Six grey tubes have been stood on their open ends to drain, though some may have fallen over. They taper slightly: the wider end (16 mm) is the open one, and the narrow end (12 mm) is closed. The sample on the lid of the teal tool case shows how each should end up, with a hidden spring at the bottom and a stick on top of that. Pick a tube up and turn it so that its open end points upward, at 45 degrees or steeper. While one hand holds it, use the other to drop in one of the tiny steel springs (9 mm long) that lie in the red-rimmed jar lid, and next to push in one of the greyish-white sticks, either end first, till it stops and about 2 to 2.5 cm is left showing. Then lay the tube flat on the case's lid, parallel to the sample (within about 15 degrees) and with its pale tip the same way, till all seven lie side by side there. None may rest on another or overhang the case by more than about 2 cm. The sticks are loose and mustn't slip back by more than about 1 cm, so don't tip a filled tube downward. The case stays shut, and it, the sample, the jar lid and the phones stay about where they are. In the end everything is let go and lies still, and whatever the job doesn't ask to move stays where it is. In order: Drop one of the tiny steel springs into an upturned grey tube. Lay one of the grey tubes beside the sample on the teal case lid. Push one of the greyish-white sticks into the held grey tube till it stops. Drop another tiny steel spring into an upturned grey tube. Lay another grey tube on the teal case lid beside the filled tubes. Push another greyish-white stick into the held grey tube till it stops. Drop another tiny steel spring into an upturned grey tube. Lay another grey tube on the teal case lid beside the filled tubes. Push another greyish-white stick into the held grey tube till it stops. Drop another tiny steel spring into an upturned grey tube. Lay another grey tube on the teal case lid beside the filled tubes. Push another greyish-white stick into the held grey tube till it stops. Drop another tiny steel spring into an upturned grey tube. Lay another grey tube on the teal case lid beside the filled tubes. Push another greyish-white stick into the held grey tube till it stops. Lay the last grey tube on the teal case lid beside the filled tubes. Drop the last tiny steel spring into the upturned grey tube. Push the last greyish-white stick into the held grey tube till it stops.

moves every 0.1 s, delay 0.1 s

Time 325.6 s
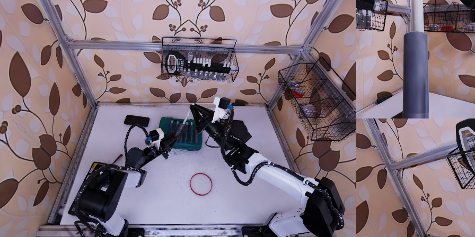C551 R515628371435476572560542568008 L502661362582474551553500415013

R490522498 L499498501
R492517498 L499498501
R493515499503501501494 L499499501
R493516498
R491518498
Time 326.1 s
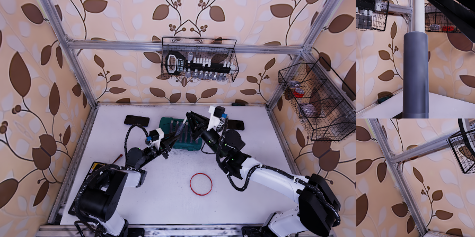C551 R512636369435476572560541568008 L502661362581473552554499416013

R492516499
R493515499
R493515499
R493515499
R493515499
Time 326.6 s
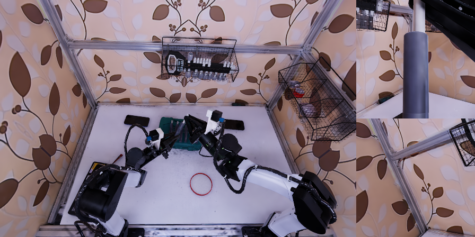C551 R511639368435475572560541568008 L502661363581473552554499416013

R495511499501501500514
R496508500501501500512
R497506501501501500509
R497505501
R497505501
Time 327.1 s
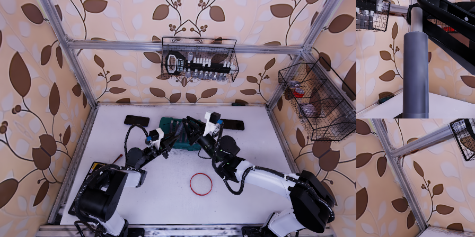C551 R510641367435476572560541568019 L502661363581473552554499416013

R497505501
R498505501
R499503500
hold
hold
